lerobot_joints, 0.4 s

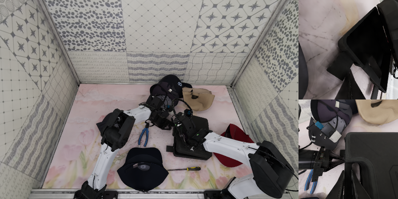R joints 41 87 48 -12 22 44, 327 -107 94, 69 9 -72, -12 -97 -23, 17. L joints -33 135 97 -30 40 4, 367 -66 13, -12 -70 -71, -67 -47 57, 0. Camera -109 69 884, 63 -1 -78, 0 -100 1
{"right_j1.pos": 41.2, "right_j2.pos": 86.6, "right_j3.pos": 47.8, "right_j4.pos": -11.8, "right_j5.pos": 22.5, "right_j6.pos": 44.5, "right_grip.pos": 19, "left_j1.pos": -33.2, "left_j2.pos": 134.7, "left_j3.pos": 96.8, "left_j4.pos": -30.1, "left_j5.pos": 39.6, "left_j6.pos": 3.9, "left_grip.pos": 0}

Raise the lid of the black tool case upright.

{"right_j1.pos": 39.7, "right_j2.pos": 82.2, "right_j3.pos": 47.2, "right_j4.pos": -11.3, "right_j5.pos": 17.2, "right_j6.pos": 45.0, "right_grip.pos": 3, "left_j1.pos": -31.8, "left_j2.pos": 134.3, "left_j3.pos": 96.6, "left_j4.pos": -30.7, "left_j5.pos": 35.8, "left_j6.pos": 4.9, "left_grip.pos": 0}
